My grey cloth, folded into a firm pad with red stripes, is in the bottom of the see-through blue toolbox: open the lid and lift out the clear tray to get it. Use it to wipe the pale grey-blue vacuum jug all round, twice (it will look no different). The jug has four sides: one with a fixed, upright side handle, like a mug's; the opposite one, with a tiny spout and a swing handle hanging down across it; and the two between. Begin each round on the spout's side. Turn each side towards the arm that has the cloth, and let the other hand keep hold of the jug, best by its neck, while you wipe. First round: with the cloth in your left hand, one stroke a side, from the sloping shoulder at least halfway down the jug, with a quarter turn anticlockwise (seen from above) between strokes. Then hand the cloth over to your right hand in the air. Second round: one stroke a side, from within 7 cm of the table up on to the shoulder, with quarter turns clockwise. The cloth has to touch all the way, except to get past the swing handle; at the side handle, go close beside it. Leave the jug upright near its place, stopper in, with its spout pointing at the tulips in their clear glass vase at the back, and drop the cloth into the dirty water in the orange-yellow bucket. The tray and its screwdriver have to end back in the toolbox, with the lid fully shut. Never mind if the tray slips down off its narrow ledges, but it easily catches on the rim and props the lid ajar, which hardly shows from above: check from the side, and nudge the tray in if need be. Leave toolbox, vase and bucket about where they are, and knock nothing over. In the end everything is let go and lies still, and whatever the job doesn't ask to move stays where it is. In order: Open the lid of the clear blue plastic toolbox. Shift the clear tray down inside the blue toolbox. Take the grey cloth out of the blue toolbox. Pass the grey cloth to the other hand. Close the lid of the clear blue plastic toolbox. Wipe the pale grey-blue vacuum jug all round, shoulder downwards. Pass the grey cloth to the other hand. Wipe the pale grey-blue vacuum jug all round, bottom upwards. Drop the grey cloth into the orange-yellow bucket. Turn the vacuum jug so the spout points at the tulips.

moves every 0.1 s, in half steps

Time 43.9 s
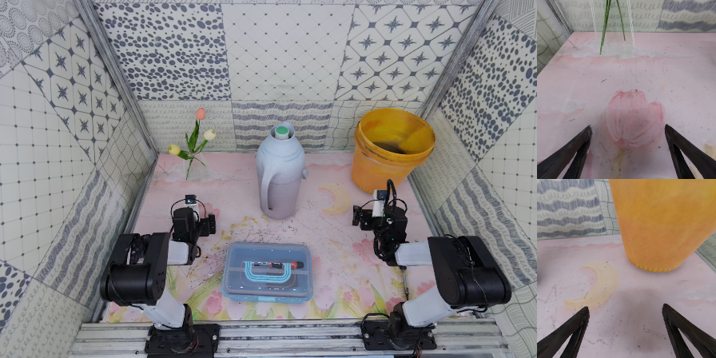C551 R587704382498543590600505500087 L435712376495555584600501506088

R483492493500490496500 L524484510501512503492
R466486487500480488500 L547466518499522506492
R455480481499472486500 L562450529499530509495
R444476477501466482492 L574428532504536509500
R443482471499464481492 L575426523504538509500
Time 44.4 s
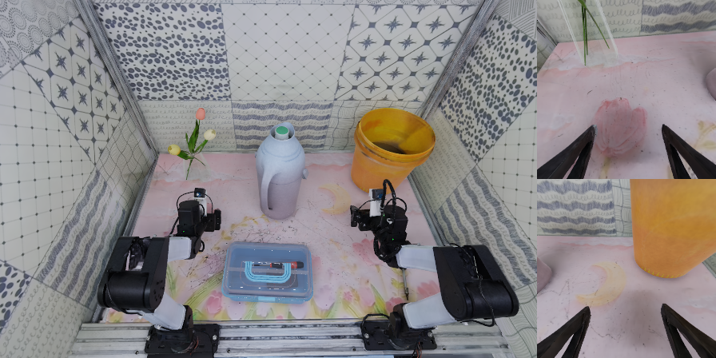C551 R582700380490542590599499511082 L443707379504555583600504493080

R445490468498464480495 L575436511499538509500
R445492463498462480500 L576442500499540509500
R444492461499462478500 L577442491499542509500
R444492461499462481500 L574442488500540507500
R443494458500462479500 L575440479501542505493
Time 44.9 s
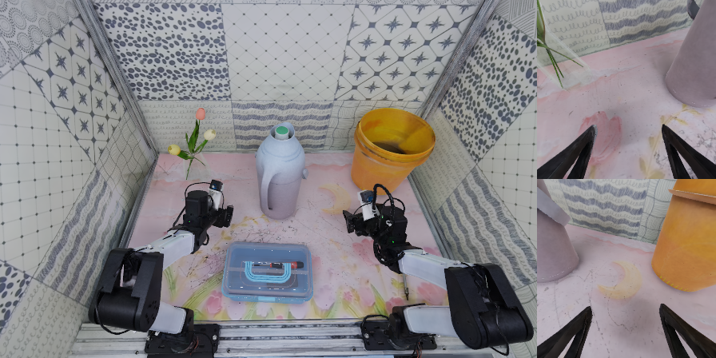C551 R573696376477542588595488530080 L456698379519557580595509471080

R446496454500460479500 L577440471501542505493
R450498455500462479500 L571446465501540505500
R451496453502462480500 L571448458502542504500
R450496448502460480500 L569450452502542504500
R451498449501462482500 L566452450502540504500
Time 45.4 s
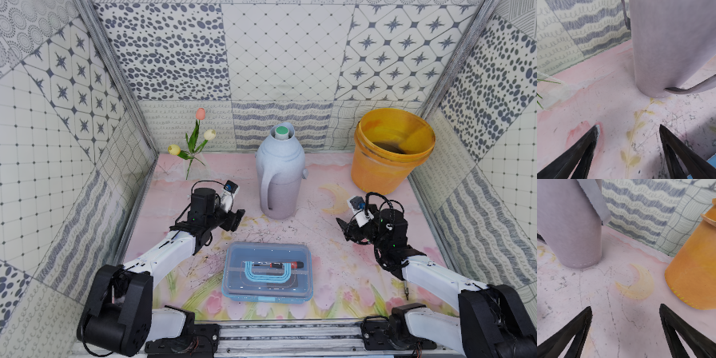C551 R564692368462542582583476550080 L470690372538558572584511447074

R452498447504462481500 L565452443503542502500
R453500442504460481500 L561452438504544500500
R458502445503462483500 L555458442503540499500
R459502444505462484500 L554462434503540499493
R457502438506460482500 L556466428503542499493
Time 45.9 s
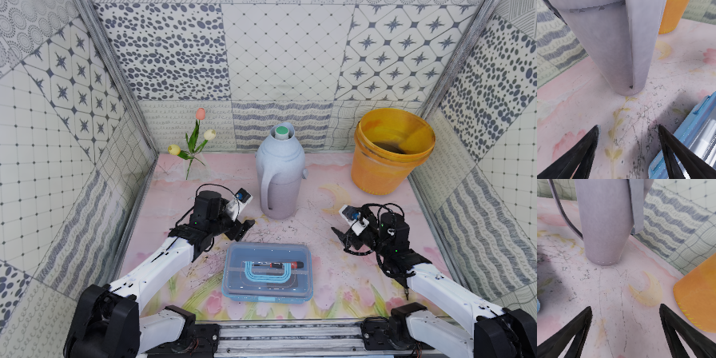C551 R556689360449542575568465565080 L480685360553559561569512429069

R461504440505462484500 L549468431503540499500
R460502437507460483495 L544474424503540499500
R462506434507460483495 L541482417500542500500
R464508438506462485500 L537488420500540500500
R466506434508462486500 L534496413497540501500
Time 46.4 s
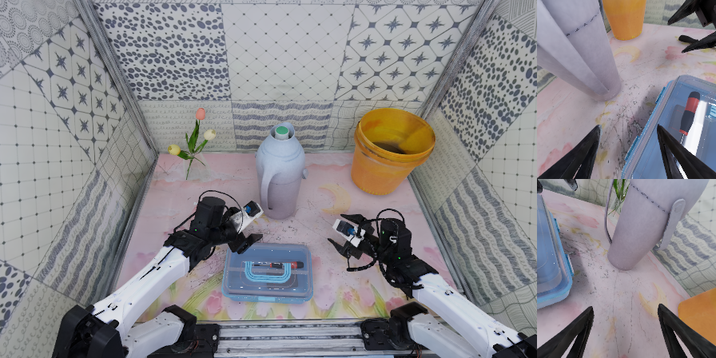C551 R550686350437541566549454574076 L488681347565558549551513415068

R467506433508460486500 L531506407496542502500
R470506436507464488500 L526510411496540502500
R472504433509462489500 L523510409496540502492
R473506431511462488500 L522512406496542502492
R477508436510466490500 L519510416496538502500
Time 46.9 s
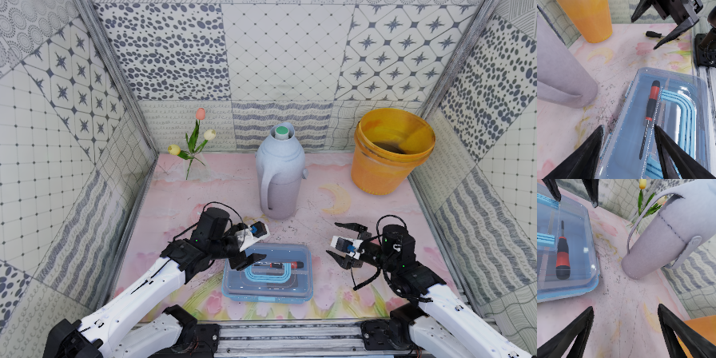C551 R545684341428539558532445577076 L493682333573560533532513406061

R477506436509464492500 L515510414496538502500
R480506440509466492500 L511510418496536502500
R481508441509468492500 L510510420496534502500
R484508452506476494500 L506506441496526500500
R487510458503478495500 L504506449496522500500
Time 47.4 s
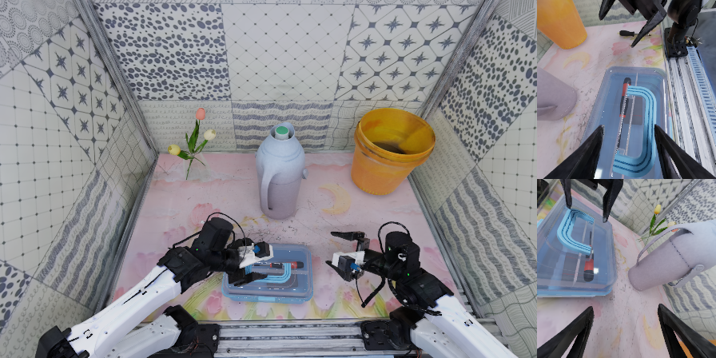C551 R542682331420536548516436575076 L495684320576562518513513402061

R492510463502482497500 L501506454496522500500
R492508463502482497500 L502504453497522501500
R492506465504482498500 L502502457498520499500
R492508470502484497500 L503502460498518499500
R493508473502486497500 L502502464497516498500
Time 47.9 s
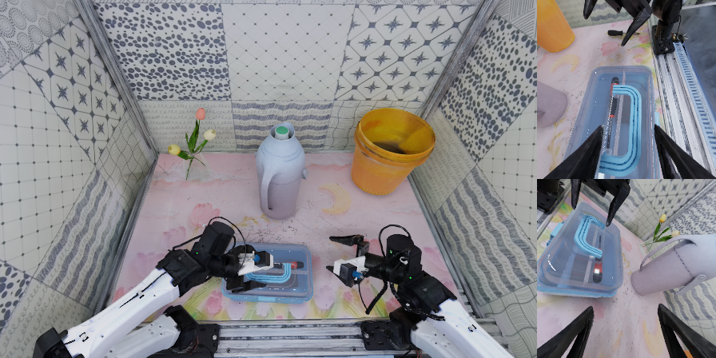C551 R541681327417536544510433573076 L495685315577563511504512401061

R493508473501486498500 L501502466497514498500
R494506471501486498500 L501502466497514498500
R494508474501488498500 L502502469497514498500
R494508478499490497500 L501500475497512498500
R494510483497492498500 L502500480497508498500
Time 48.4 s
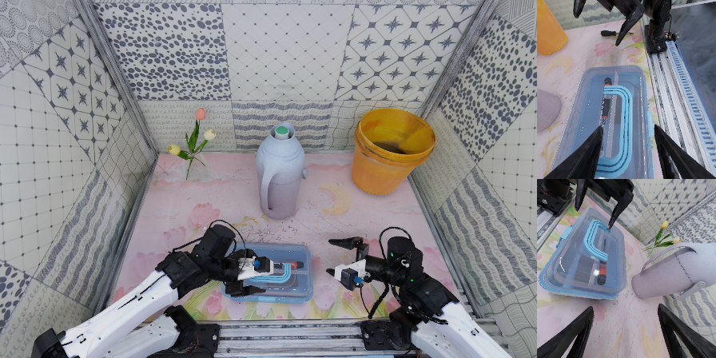C551 R540681325416535541506431572076 L496685312577564507499512401061

R496510486497494498500 L500498484497508498500
R497510489497494498500 L502498485497506498500
R497510489497494498500 L501498487497506498500
R497508489 L501496487498506496500
R498506492 L502496489498506496500
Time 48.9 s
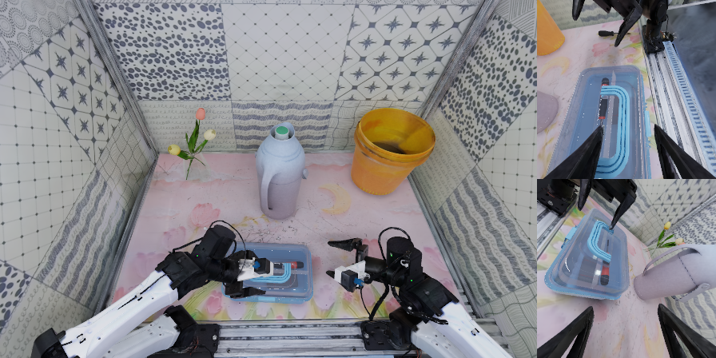C551 R540682324415536539504431573076 L496685310577563505497511401061

R499504495 L501498491
L500500496
hold
hold
hold
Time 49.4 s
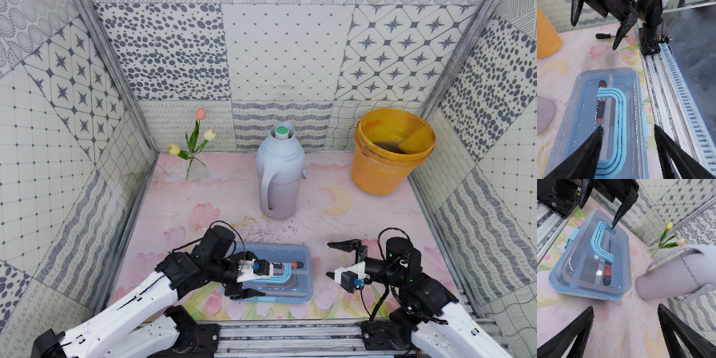C551 R540682323415536538503432573076 L496685309578563503495510401061

hold
L502510504503498499500
L505518507
L504524509
L505520515505498499500
L505516515506498497500
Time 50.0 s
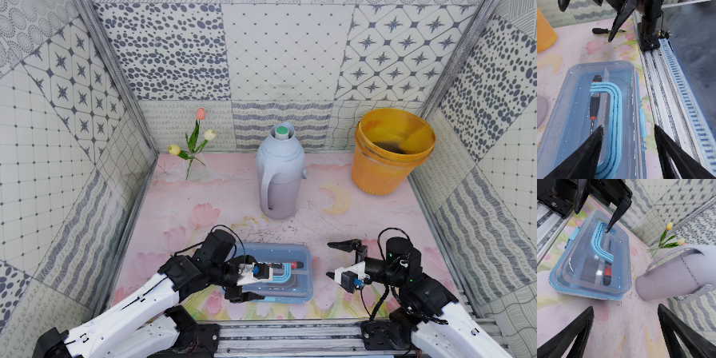C551 R540682323415536538503432573076 L495690308577564502495509401060

L506508513506498497500
L505506515505498496500
L505506515
L505510515
L505512512
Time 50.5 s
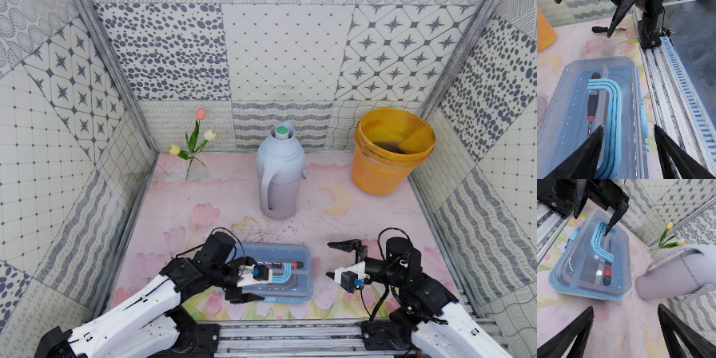C551 R540682323415536538503432573076 L495693308578563502495510401060

L506508513
L506502513
L505500512
L503500511
L501500510
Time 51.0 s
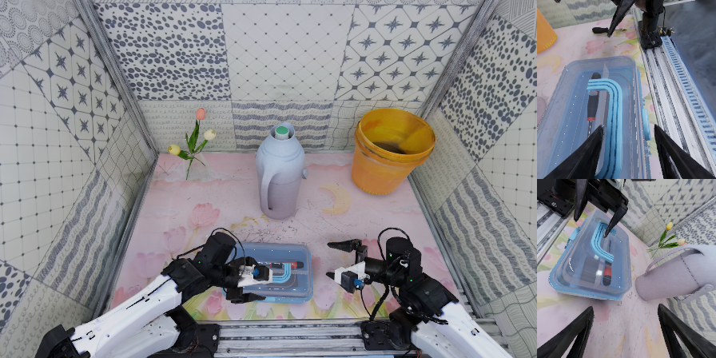C551 R540682323415536538503432573076 L496693309578562503495511401060

L502500508
L501500505
hold
hold
hold
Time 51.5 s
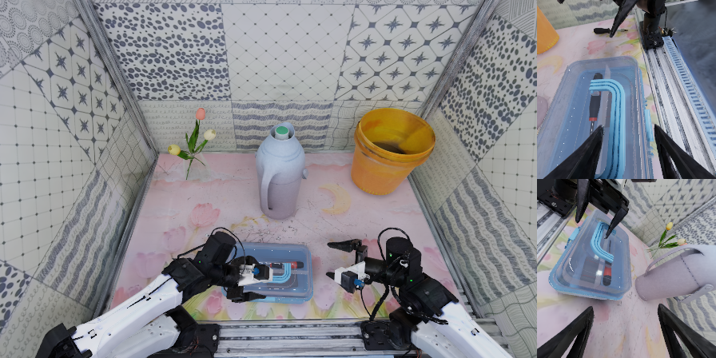C551 R540682323415536538503432573076 L496693310579562503495511401060

hold
L499500502499498502492
L499500502499500502492
L499500502499500502484
L500500500499500502484
L499500497499500502484
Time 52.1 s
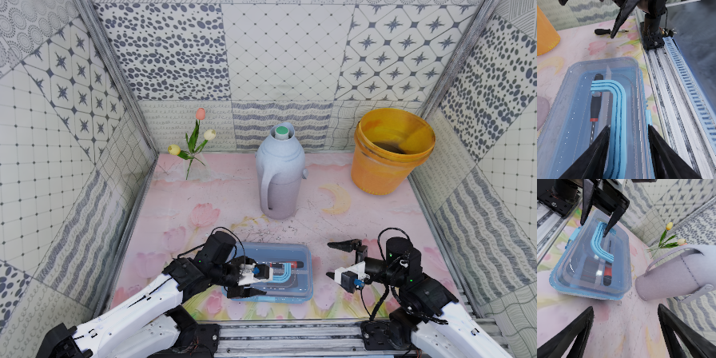C551 R540682323415536538503432573076 L496693310579561504495512401044

L497500498498500503484
L498500499498500503492
L499500497498500503492
L494488490482502503492
L491478483466506506490
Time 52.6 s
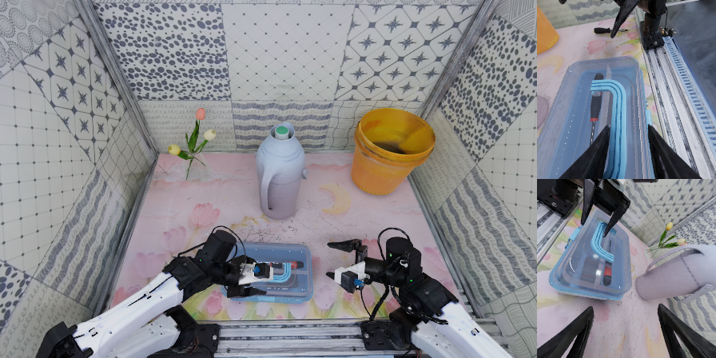C551 R540682323415536538503432573076 L496692311578563502495509401044

L493460489453506505490
L493448492448506502490
L495444497444506500490
L494448499444506500490
L496448507444504500490
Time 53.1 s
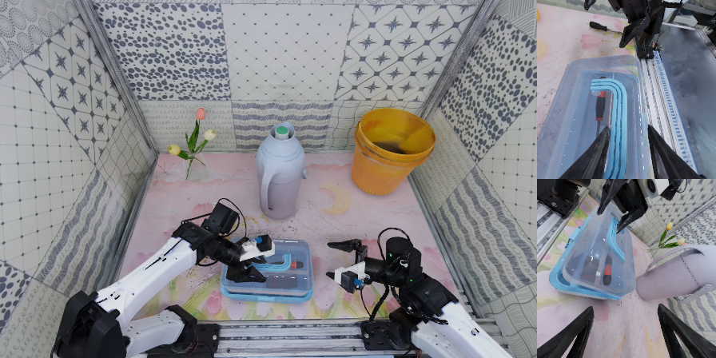C551 R540682323415536538503432573076 L496683316576563483496479402044

L497450512447504499490
L499458513454502499490
L497468512463502497490
L499476509472502496490
L500480507477500496490
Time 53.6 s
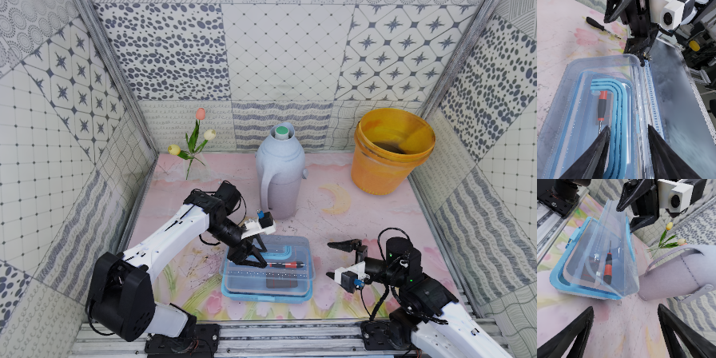C551 R540682323415536538503432573076 L496677322575559469496457410044

L499486502484500495490
L500488504486500496490
L502488508486500496490
L502490513484500495490
L502492513484500495490
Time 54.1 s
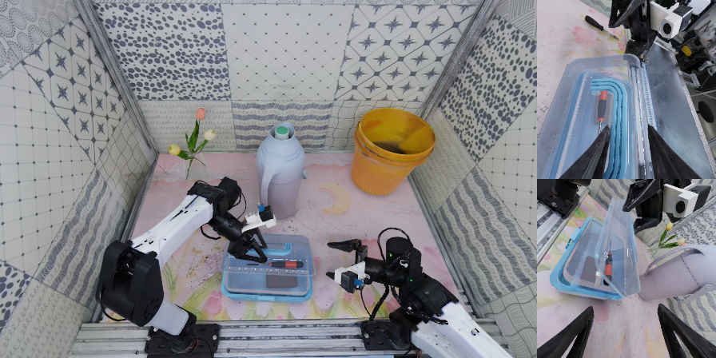C551 R540682323415536538503432573076 L496676324575557465497450413044

L502494513486498496490
L502496508490500497490
L501498505493500496490
hold
hold
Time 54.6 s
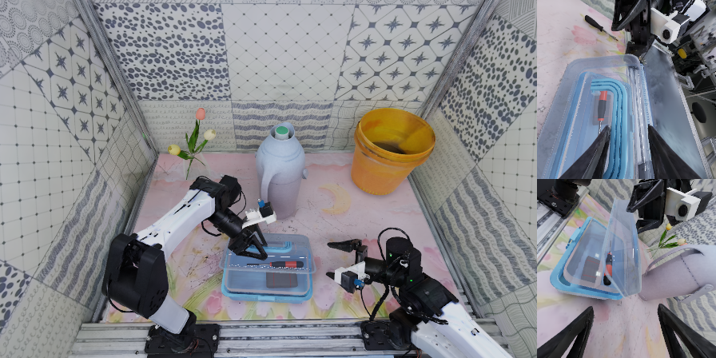C551 R540682323415536538503432573076 L497675325575555463497447415044

hold
hold
hold
hold
hold
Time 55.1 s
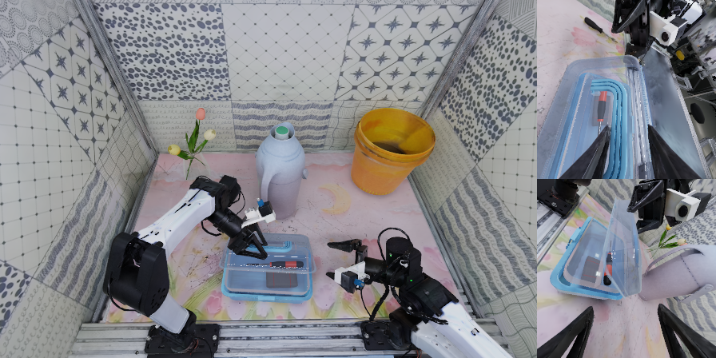C551 R540682323415536538503432573076 L497675326576553462496446416044

hold
hold
hold
R480492511502506504500
R461484524506512506500
R464486523506512506500
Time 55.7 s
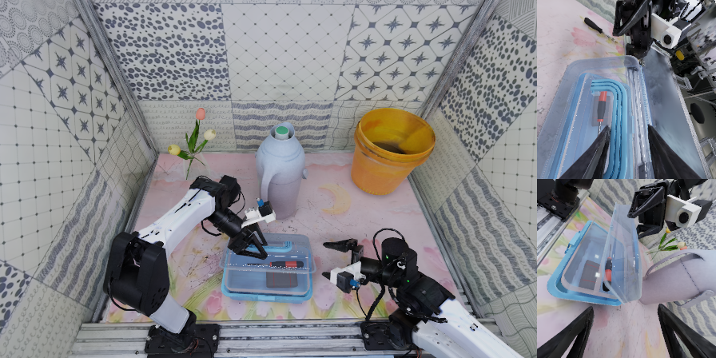C551 R536682323414536537502431573076 L497675326576553462496446416044

R465494524502512504500
R468494519502510504500
R463498511501504503500
R474496508
R480490511501504505500
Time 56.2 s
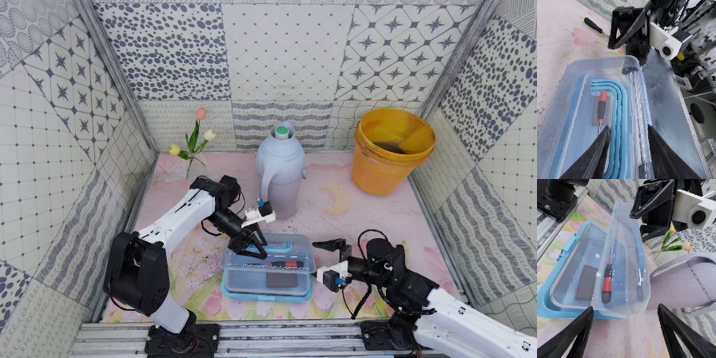C551 R530683324415537537503432573076 L497675326576553462496446416044

R481488510501504505500
R478490506
R478492506
R478486506502502504500
R480484507
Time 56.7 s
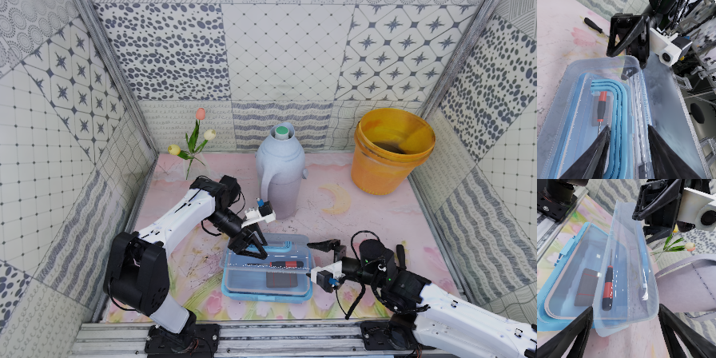C551 R526685324415538537502433574076 L497675326576553462496446416044

R480484507
R486478508504502505500
R489478507503502506500
R493478508
R494478506501502505500
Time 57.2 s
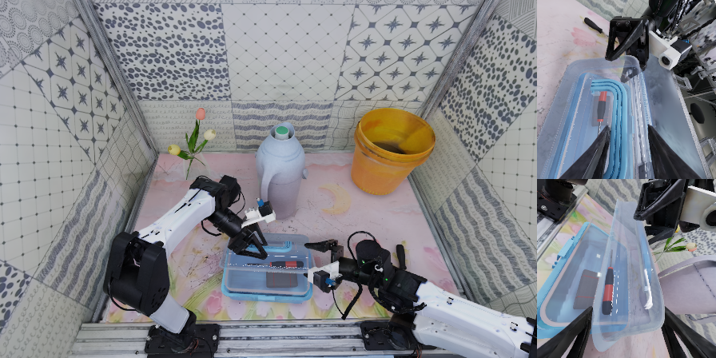C551 R525685324415538537502433574076 L497675326576553462496446416044

R493478505
R494478506
R494480506
R495486504
R497492501
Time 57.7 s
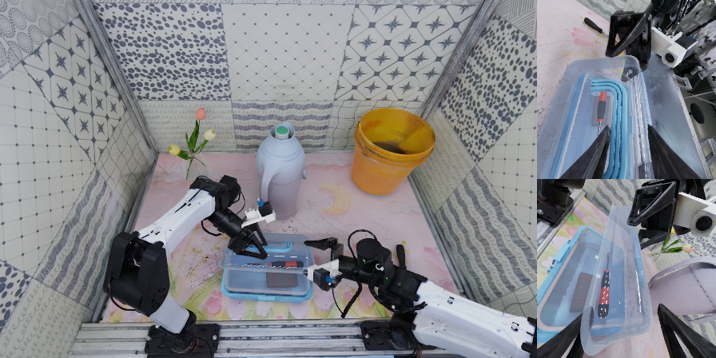C551 R524683325415536538504433574076 L497675326576553462496446416044

hold
hold
hold
hold
R501498503503500499484 L498502499500500500517
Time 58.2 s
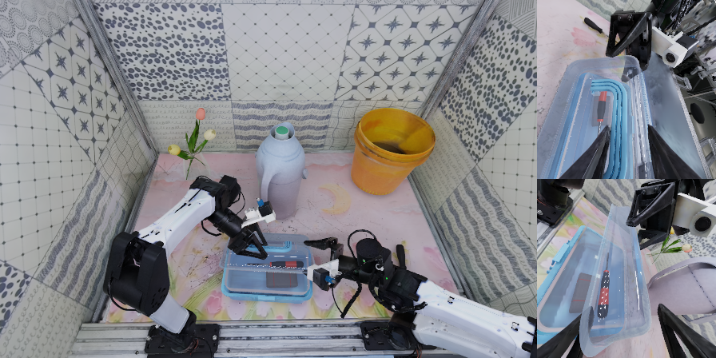C551 R524683325415536538504433574072 L497675326576553462496446416045

R501496503501498498484 L499502497500500500517
R501498503501498498491 L487484511516500505512
L474460524531500506500
R499500497498496499500 L472440505544500512500
R499500495496494500500 L472424477552500514500
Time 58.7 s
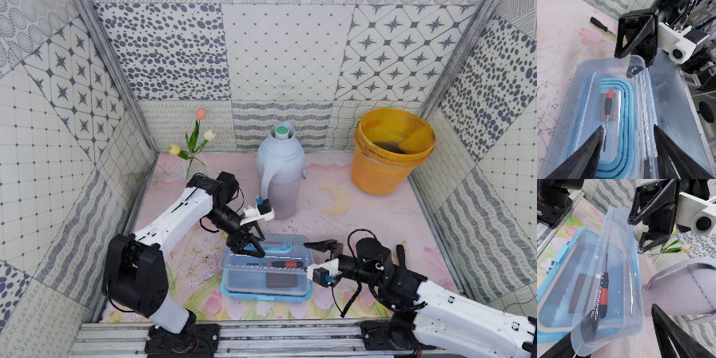C551 R524682325415536538504433574060 L494673328574560468499455411059

R499500497487492499500 L476418446555502516500
R498498499479492500500 L482418436554502515500
R499500497479492500500 L484444456537500512500
R500498504470492499500 L490470478528496512495
R503496511462492498500 L495486493525496512495
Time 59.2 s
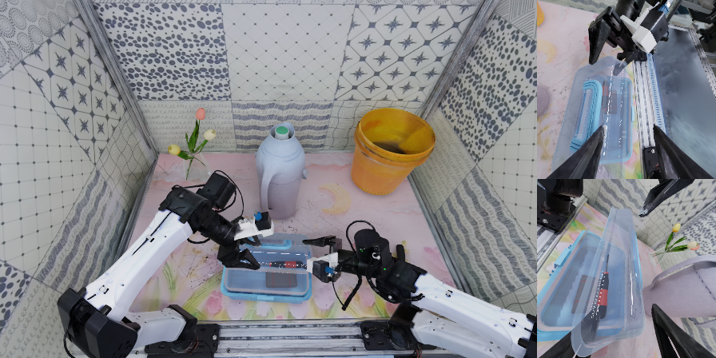C551 R523680327414540532503440580060 L492663317567572482497479402057

R505488528454494499500 L498492492527496513491
R505488531449494500500 L500490488531496511493
R504500530444492500500 L498490492532496509491
R506506526443492499500 L499492495533496507494
R506510526443492499500 L503498502529496505489
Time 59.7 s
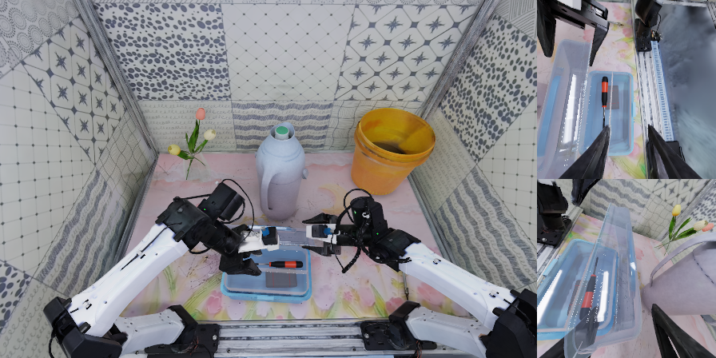C551 R523676340414546523505463593060 L493664312560579491496491400042

R507512525443492499500 L508504507526498503491
R508518523444492500500 L511510518521498500495
R509520521444492500500 L514516524517498498500
R508524518446492501500 L516520528515498497494
R507522516450494503500 L518524529514498496494
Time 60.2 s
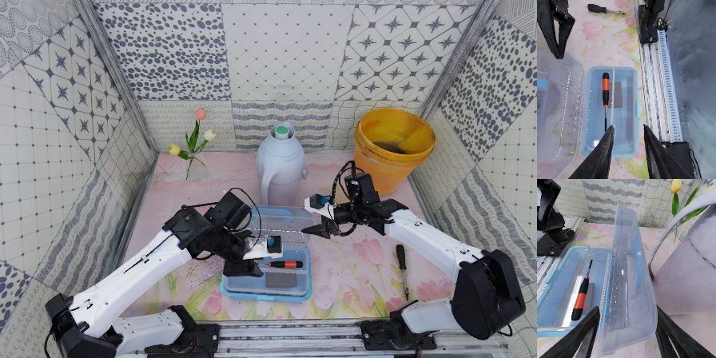C551 R523676352414551510505489599060 L494670313556582495496497400032

R507524508454494503500 L520526533513498498500
R507522504459494504500 L519528534513498498500
R506520494464492502500 L521526535513500498493
R507520488467490501500 L521528535514500496493
R537516473473488503506 L521526535514500496500
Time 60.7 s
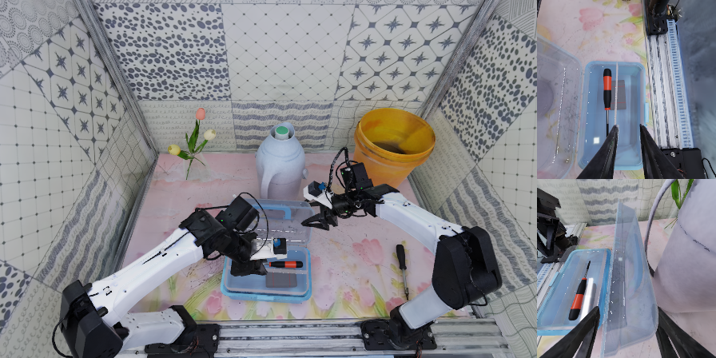C551 R524679357415552502505505600061 L496679316553584495497496400025

R565514464479486504506 L520526537514500496500
R562512462483490502500 L517512531514502496500
R564510465486492501500 L517512531514502496493
R567510467487492499500 L517516531514502496493
R557506470487492502500 L514512527514502496500
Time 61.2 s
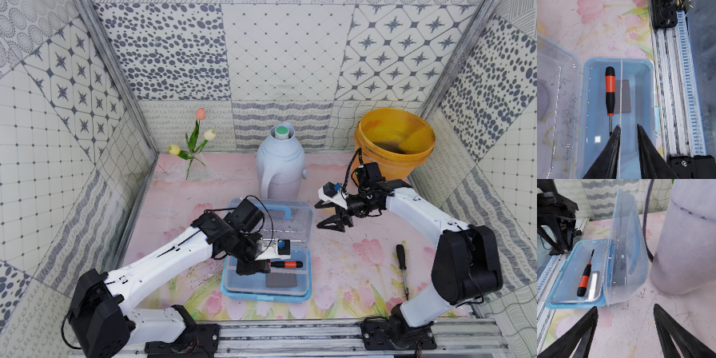C551 R537681357416554500505508600065 L499686319552586495496497400018

R552512447490496490500 L511516525510500499500
R541522417490496481500 L509516524510500499500
R535524407491496476500 L509516521507502500500
R535522396494496474494 L506508517508502498500
R533526392495496472494 L506494517509502496500
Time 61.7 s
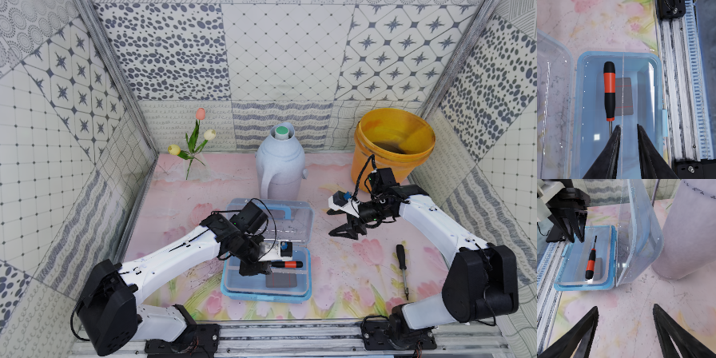C551 R544681349422563504507502600062 L499692320549587494496495400018

R531532386494496471500 L504488516510500494500
R526528407491498476500 L504486516510500494500
R524528419490498478500 L505486515510500494500
R522532427488498481500 L504486514509500496500
R518532425485498482500 L502488513509500496500
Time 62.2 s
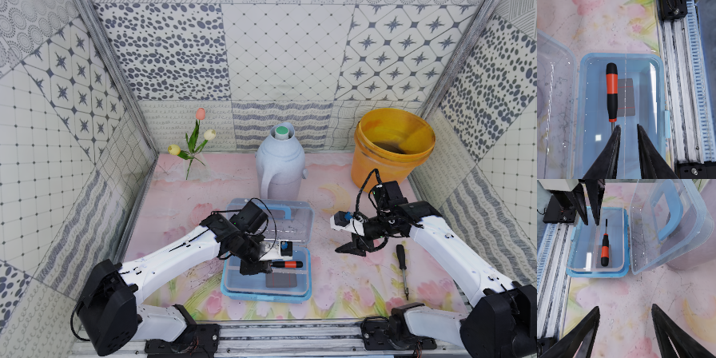C551 R548682337431572507505495600060 L500691321550587495496497400018

R518528429486498485500 L501488510506500497500
R517526436485500486500 L503488506506500497500
R517528443484500488500 L502490504
R515528446484500488500 L502490501
R514528448485498489500 L503494499
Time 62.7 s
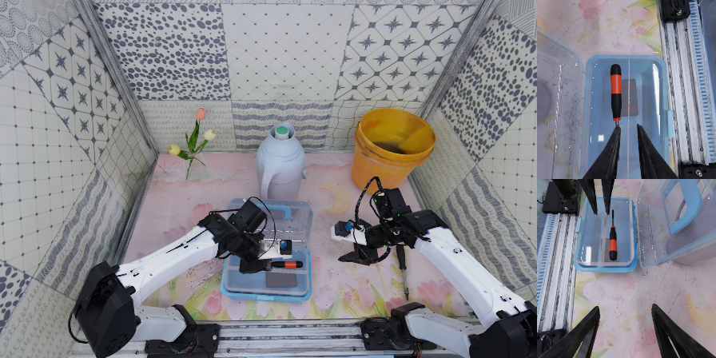C551 R549683331436576509505493600060 L500690322551586498496500400018

R512526447484498491500
R514526448484498491500
R513524454483500493500
R511524458483500493500
R510524462482500494500
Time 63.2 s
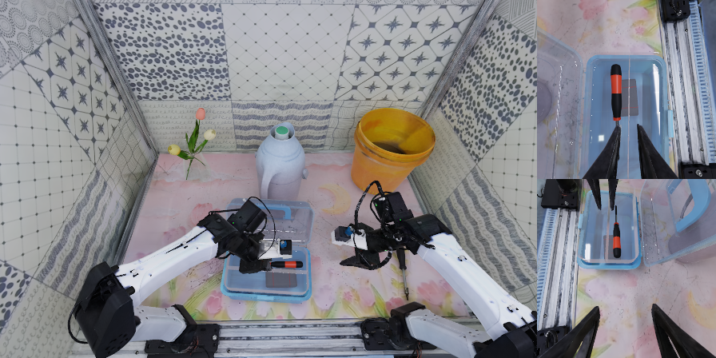C551 R550683329438578509505492600060 L500690322551586498496500400018

R509524464481498496500
R509524464483498497500
R508524466483498497500
R507520472486498496500
R504508481491498499500
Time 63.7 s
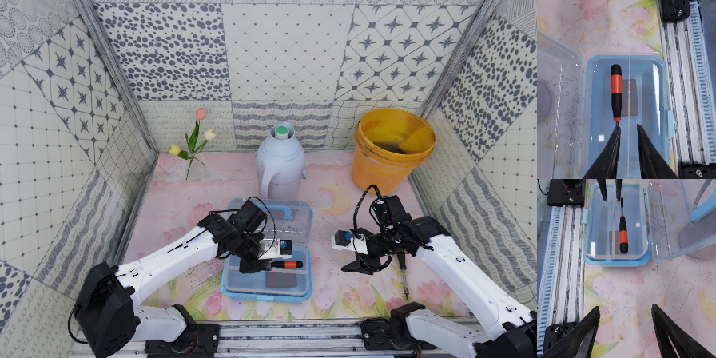C551 R551686325440580504505498600060 L500690322551586498496500400018

R501502491
R499500495
hold
hold
hold
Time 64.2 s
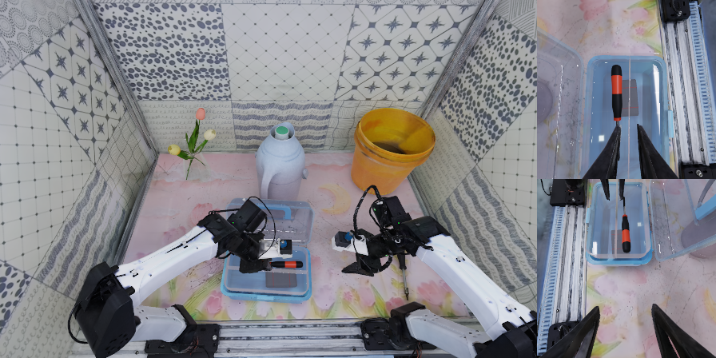C551 R551686324440580503504499600060 L500690322551586498496500400018

hold
hold
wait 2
L499516502
L498528503501502498500
L499538502
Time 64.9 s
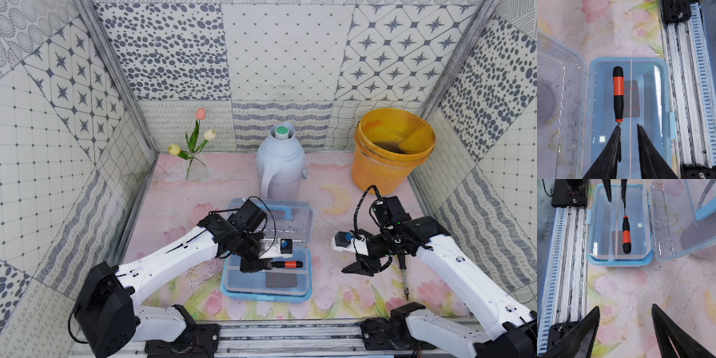C551 R551686324439579503504499600060 L500691323552585499496502400018

L495546497
L495542497
L495538497
L494536494496504502500
L493538492495504504500
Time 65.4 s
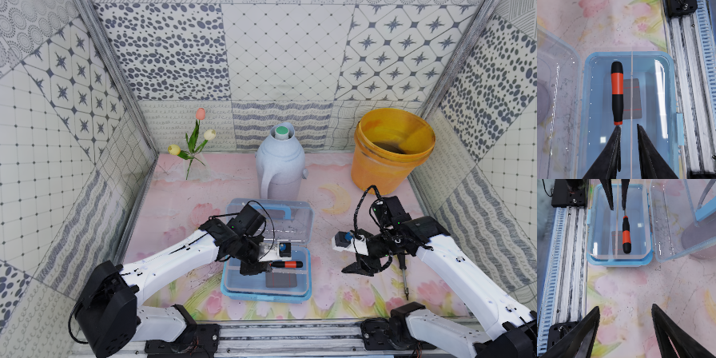C551 R551686324439579503504499600060 L500695323552585500496503400018

L493538492494504503500
L492538491494502503500
L492532491494502503500
L493526492
L495522493
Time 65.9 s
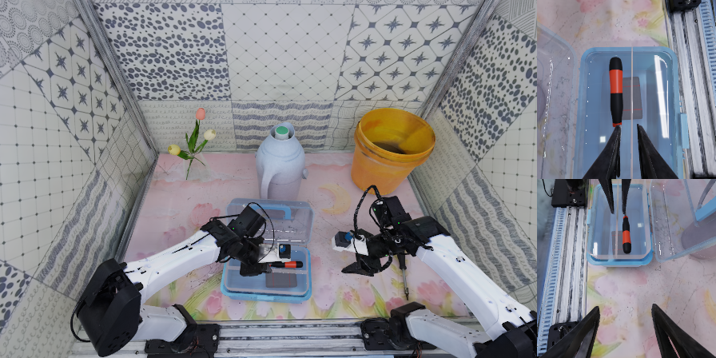C551 R551686324439579503504499600060 L500697323552586500495502400018

L493522492
L494520490
L494520490
L494518490
L497510494
